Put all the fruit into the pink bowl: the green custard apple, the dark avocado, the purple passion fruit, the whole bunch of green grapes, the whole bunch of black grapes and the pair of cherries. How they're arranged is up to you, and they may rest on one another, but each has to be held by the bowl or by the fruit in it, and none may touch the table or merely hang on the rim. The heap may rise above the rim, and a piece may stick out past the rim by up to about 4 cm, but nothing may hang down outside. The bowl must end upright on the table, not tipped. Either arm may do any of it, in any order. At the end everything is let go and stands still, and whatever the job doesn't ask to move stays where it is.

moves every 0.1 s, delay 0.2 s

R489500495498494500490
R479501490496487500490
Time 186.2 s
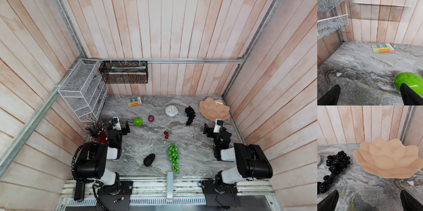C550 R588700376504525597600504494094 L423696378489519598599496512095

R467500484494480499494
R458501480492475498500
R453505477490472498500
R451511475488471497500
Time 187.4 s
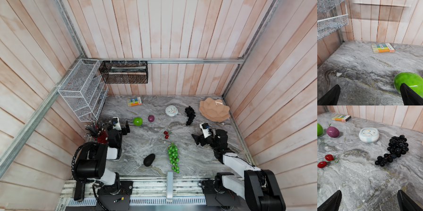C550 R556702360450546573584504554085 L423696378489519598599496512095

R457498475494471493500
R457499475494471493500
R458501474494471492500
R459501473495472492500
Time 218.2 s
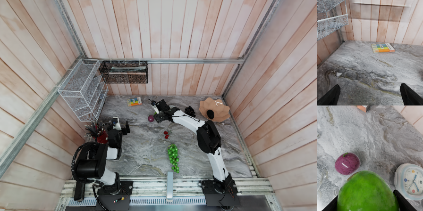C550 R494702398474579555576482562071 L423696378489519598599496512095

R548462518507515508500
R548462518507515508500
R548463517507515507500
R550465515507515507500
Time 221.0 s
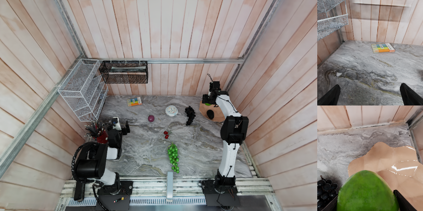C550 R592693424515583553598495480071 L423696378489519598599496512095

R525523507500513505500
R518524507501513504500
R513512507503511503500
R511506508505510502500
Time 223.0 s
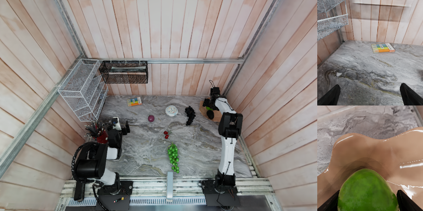C550 R602716429519587545592500461083 L423696378489519598599496512095

R508495501502503499500
R507495500502502500500
R505493501
R504494501
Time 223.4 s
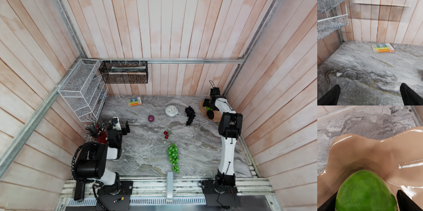C550 R603716429521587545591499459083 L423696378489519598599496512095

R501493500
R499493500
R498494500
R498493501
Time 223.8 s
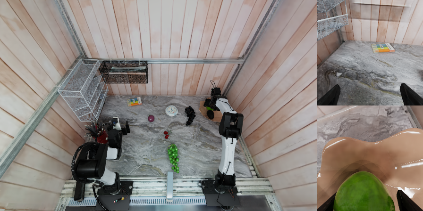C550 R605716429521587545591500458083 L423696378489519598599496512095

R499493501
R498493501
R499493501
R498493501
R498494501
R499496500
hold
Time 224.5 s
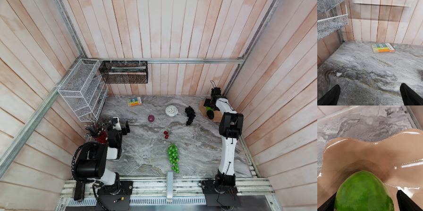C550 R605716429521586546591500458083 L423696378489519598599496512095

hold
R499502500
R499502500
R499502500
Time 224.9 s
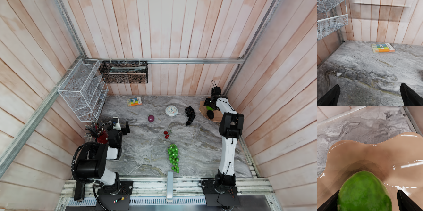C550 R605714429521586546591500458083 L423696378489519598599496512095

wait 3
R500491499
R500480500
R499463500
R499448502502498499500
R493449498501497499500
R488456492499495499500
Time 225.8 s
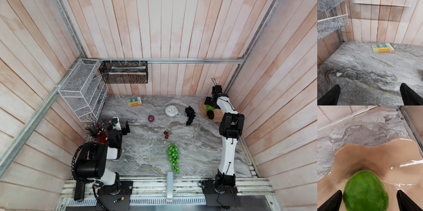C550 R605708430521586547591501458083 L423696378489519598599496512095

R477468486498494499500
R466474485499493499500
R456484485500492499500
R454494486500492499500
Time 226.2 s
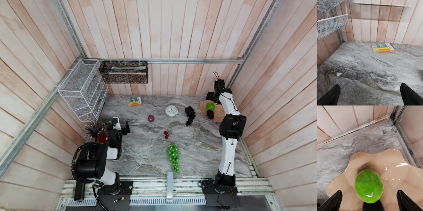C550 R601694429520585549592501461083 L423696378489519598599496512095

R457502488500493498500
R461504491502495498500
R463503493504496498500
R463499494505497498500
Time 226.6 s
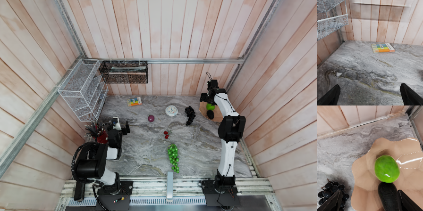C550 R585694423514586549596500471083 L423696378489519598599496512095

R462496496507497498500
R462495496507497498500
R462497495506497499500
R463498495506498499500
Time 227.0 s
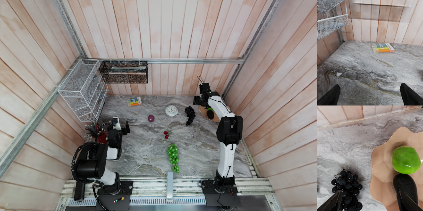C550 R572695419512585551598500478083 L423696378489519598599496512095

R463498494506498499500
R463499493505498499500
R462498493505498499500
R462498494506498499500
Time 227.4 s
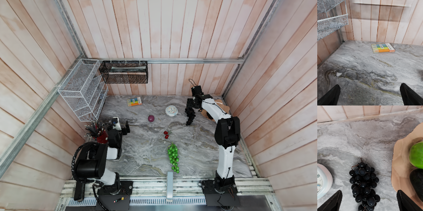C550 R560696416509584553599500484083 L423696378489519598599496512095

R463499493505498499500
R463500492505498499500
R463499493505498499500
R463500492505498499500
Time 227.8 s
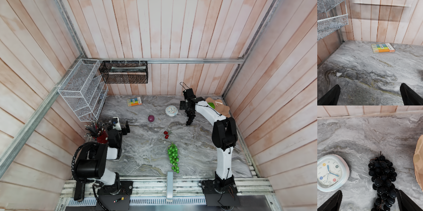C550 R544697412505583556600500491083 L423696378489519598599496512095

R463500492505498499500
R463502492505498499500
R464504492504498499500
R464506493504498499500
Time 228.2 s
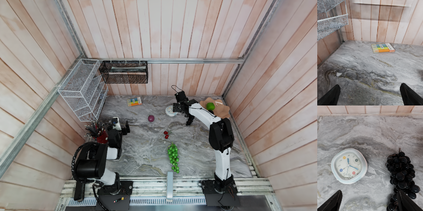C550 R531697408502581559600500497083 L423696378489519598599496512095

R463508493503498499500
R462510494503498499500
R460512495503498498500
R459514496503498498500
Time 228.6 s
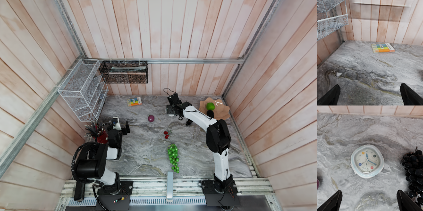C550 R520696404498579561600500503083 L423696378489519598599496512095

R459514497503498498500
R460514496503498499500
R460513497503498499500
R460513496503498499500
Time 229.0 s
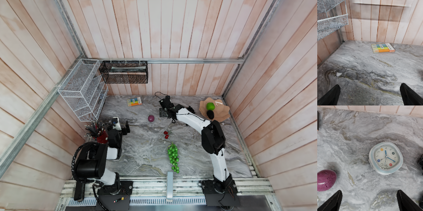C550 R505697400494578562600500510083 L423696378489519598599496512095

R459514496503498498500
R462515495503498498500
R474516497502500497500
R479516497501501497500
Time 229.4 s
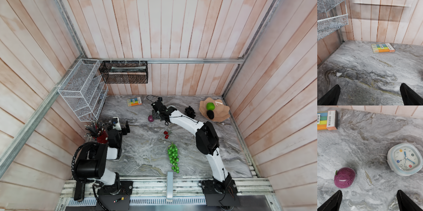C550 R493697398489576564599501515083 L423696378489519598599496512095

R483515499501501497500
R483515500501501497500
R484516498500500497500
R488517498500501496500
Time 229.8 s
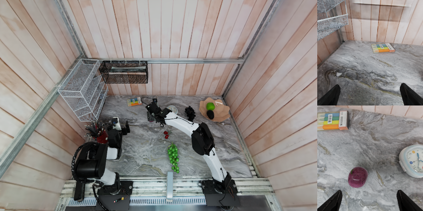C550 R485698396487575565598502518083 L423696378489519598599496512095

R491518499500501496500
R493517500500502496500
R492517500500501496500
R491517500500501497500
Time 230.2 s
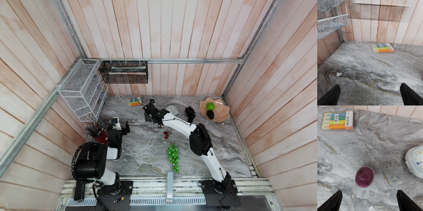C550 R480698395486574565598501520083 L423696378489519598599496512095

R491517499500501497500
R492517499500501497500
R495517501500502496500
R497517501500502496500
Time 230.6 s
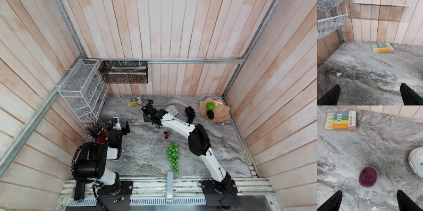C550 R478698394485574566598502521083 L423696378489519598599496512095

R499516502500502496500
R500517502499502496500
R500517502499502497500
R500517502500502497500
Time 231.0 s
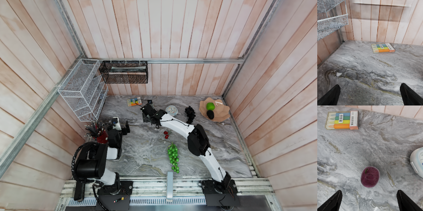C550 R477698394485574566598501521083 L423696378489519598599496512095

R500515501500502497500
R500510500
R499504500
hold
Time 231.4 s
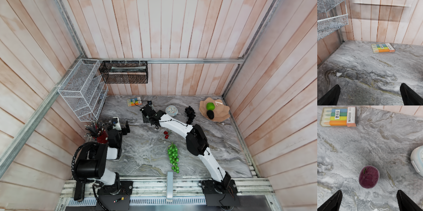C550 R477702394488575565598499520083 L423696378489519598599496512095

R500497501
R500497501
R500497501
R499497501
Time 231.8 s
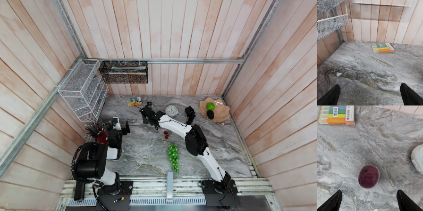C550 R477703394489575566598498519083 L423696378489519598599496512095

R500498501
R500498501
R500498501
R500498501
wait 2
R499508504
R497516508
R496528512
R495537513
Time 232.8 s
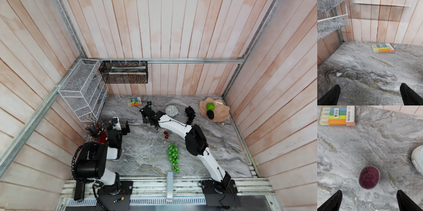C550 R477703394488574566598499519083 L423696378489519598599496512095

R497534511
R498529511
R498520511
R497518510
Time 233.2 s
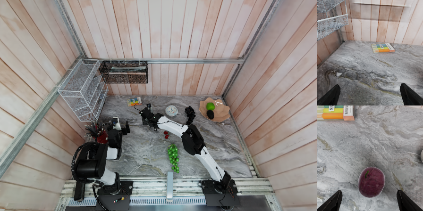C550 R476712397489574566598498519083 L423696378489519598599496512095

R497519509
R497516507
R497514506498498500500
R498513506498498500500
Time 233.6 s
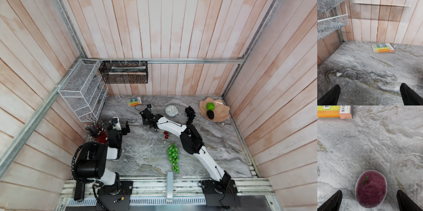C550 R475716399489574567598499518083 L423696378489519598599496512095

R498514506
R499516505498498499500
R499515503498498499500
R499514503498497499500
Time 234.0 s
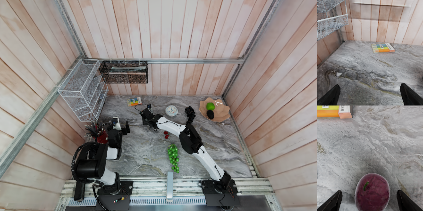C550 R475718400488574567598499518083 L423696378489519598599496512095

R499511502499497499500
R500511503499498499495
R500512502498498499495
R501513501498498498492
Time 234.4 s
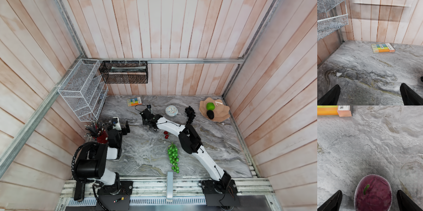C550 R474719401488574567598500518082 L423696378489519598599496512095

R501512501498498498492
R501511501498498498492
R501510501498498499492
R501509501498498499492
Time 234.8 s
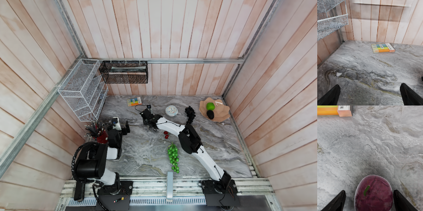C550 R474719401488574567598499519071 L423696378489519598599496512095

R501506501499499499492
R500502500500499500492
R499500500500500500492
R498498500500500501492
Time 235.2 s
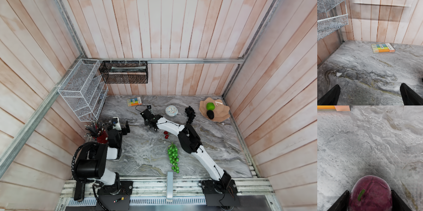C550 R475722401488575565598498520060 L423696378489519598599496512095

R499499499500500500492
R500499499500500500492
R500500499500500500492
R500500499500500500495
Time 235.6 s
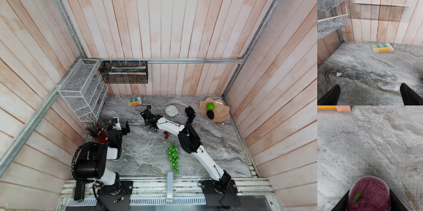C550 R475722401488575565598499520054 L423696378489519598599496512095

R500489499500500500506
R500478500
R502464500
R505453500500502500500
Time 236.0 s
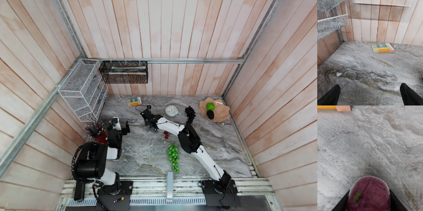C550 R475721401488575565598499520053 L423696378489519598599496512095

R517453499500505500500
R528454499501509499500
R541461499501512499500
R550463502503515500500
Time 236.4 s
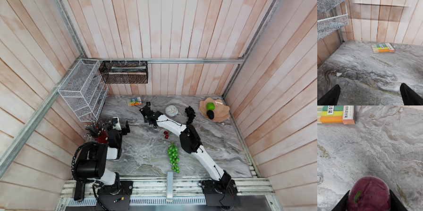C550 R474712402488575565598499520054 L423696378489519598599496512095

R554468503503516500500
R554471505505517501500
R551474505506516502500
R550475504507516502500
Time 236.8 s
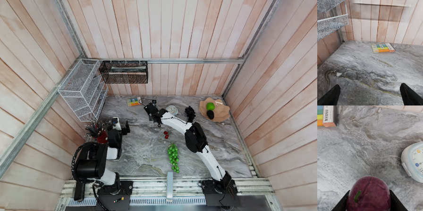C550 R487707402497576565600497509054 L423696378489519598599496512095

R548473505507516503500
R548470507508516503500
R549471507508516503500
R550472505508516502500
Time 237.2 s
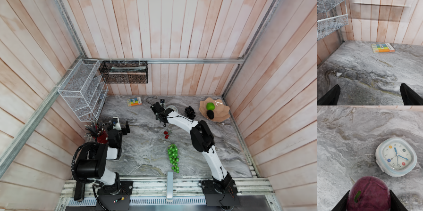C550 R502707403507575566600495496054 L423696378489519598599496512095

R550474504508516502500
R550475504508515502500
R550475503508515501500
R550475503507515501500
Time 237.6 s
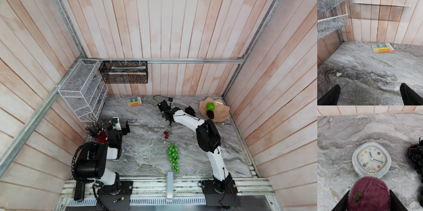C550 R516704405515573566598495483054 L423696378489519598599496512095

R550475503507516501500
R550476502507516501500
R551477501507516500500
R552478500507515500500
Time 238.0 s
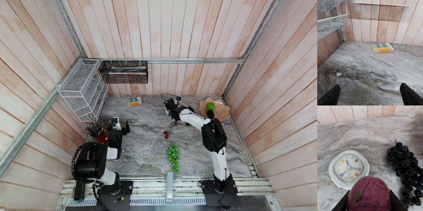C550 R532702407525571566595496468054 L423696378489519598599496512095

R551478500507515499500
R551478499507515499500
R550477500507515499500
R551478499506515499500
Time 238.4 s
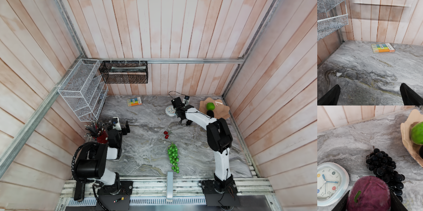C550 R545700408533570564591496458054 L423696378489519598599496512095

R551478498506515499500
R551479497506515498500
R551480495506515498500
R550480495506515498500
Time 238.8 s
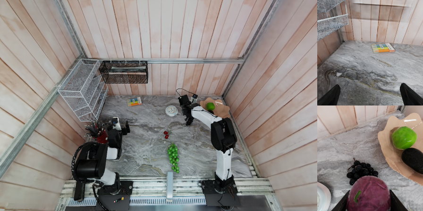C550 R559698410541568561584497446054 L423696378489519598599496512095

R550480496505515498500
R550479496505515497500
R550478496505515497500
R550477496505515497500
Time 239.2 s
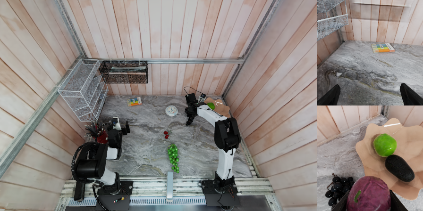C550 R573697410550566556577497436054 L423696378489519598599496512095

R549476497505515497500
R549476498505515497500
R548478498505515496500
R548483497503515496500
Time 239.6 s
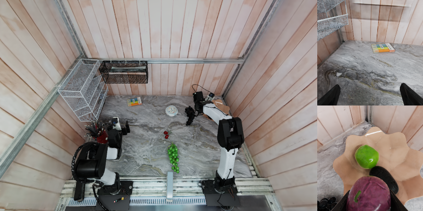C550 R590694411558564550566498425054 L423696378489519598599496512095

R548491496502515496500
R548498496501515496500
R543511495500515496500
R538520495500515496500
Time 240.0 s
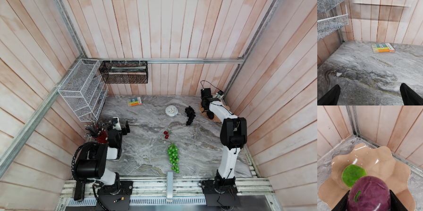C550 R603690412565561545557500418054 L423696378489519598599496512095

R527529496500515496500
R518531497502514496500
R511520498503511496500
R508514497504510496500
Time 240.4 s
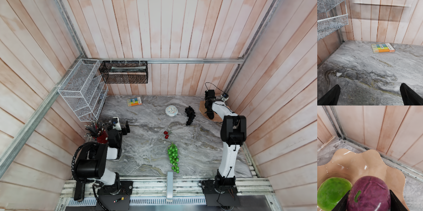C550 R613699411571561535547496412054 L423696378489519598599496512095

R507510497504509496500
R506512497504509496500
R505513497503508496500
R504509497502506497500
